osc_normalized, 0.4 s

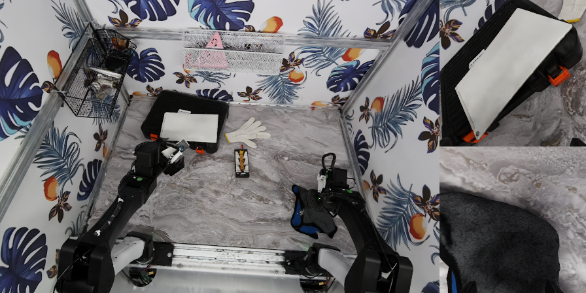R 224 -335 57, 29 -5 -96, -13 -99 1, 51. L 348 231 183, 82 -25 -51, -53 -64 -55, 90. Camera -90 38 944, 52 2 -85, 6 -100 1

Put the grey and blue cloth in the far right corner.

[0.000, 0.002, -0.066, 0.000, 0.000, 0.000, -0.13, 0.000, 0.000, 0.000, 0.000, 0.000, 0.000, -0.93]
